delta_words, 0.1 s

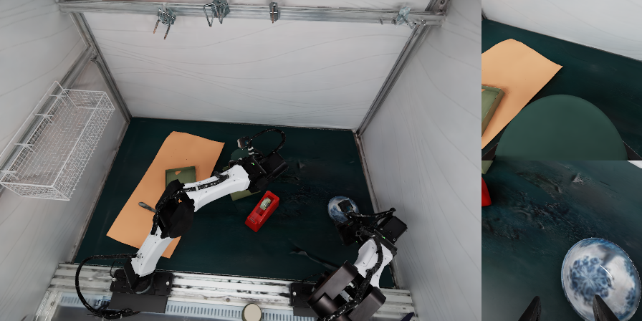R 356 867 345, -22 64 73, 88 -20 44, 46. L 8 794 549, -30 51 80, 94 2 34, 82. Camera 977, 0 82 57, 100 0 0

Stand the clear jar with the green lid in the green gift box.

R right 0 open 1 L right 3 down 24 away 4 tipaway 1 tipright 2 close 41
